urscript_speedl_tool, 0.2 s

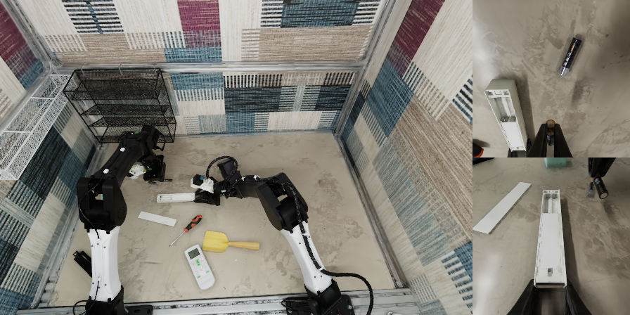R -165 879 512, -88 47 -4, -5 0 100, 28. L -304 823 564, 11 99 6, -6 -5 100, 8. Camera 891, -1 78 63, 100 1 0

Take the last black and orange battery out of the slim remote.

speedl(in_tool([0.000, 0.000, 0.000, 0.00, 0.00, 0.00]), a=5) # right
rq_move(255) # right
speedl(in_tool([0.004, 0.014, 0.057, 0.00, -0.04, 0.00]), a=5) # left
rq_move(246) # left
